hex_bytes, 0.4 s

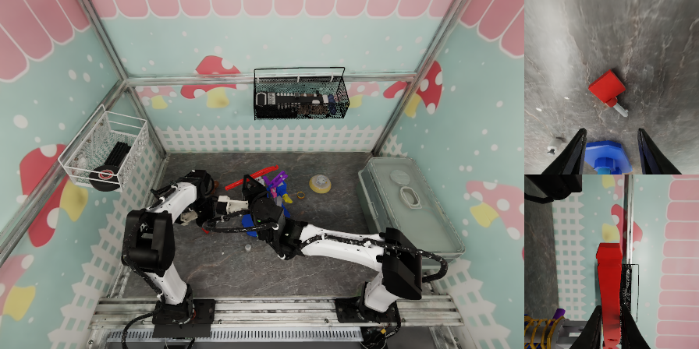R -44 561 429, -32 1 95, -1 -100 1, 17. L -203 822 425, 14 99 3, -22 0 98, 50. Camera 883, 0 78 63, 100 0 0

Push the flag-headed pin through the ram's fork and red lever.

8027F6802800800800F5F8328278E07BF7F880A76B
